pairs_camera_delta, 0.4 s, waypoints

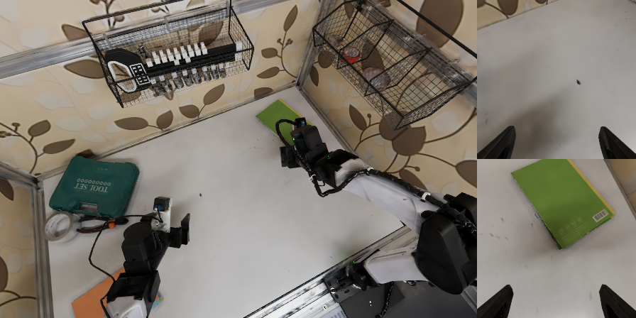R 198 -28 754, -1 -23 97, 99 -14 -2, 85. L -195 171 666, 11 -41 91, 99 13 -6, 85. Camera 766, 1 -44 -90

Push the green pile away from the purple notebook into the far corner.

R: position x=-3 y=-8 z=-24 rotation rx=+3.7 ry=-2.5 rz=+6.6 grip=-1 | L: position x=+0 y=+0 z=+0 rotation rx=-0.1 ry=+0.0 rz=-0.1 grip=+1
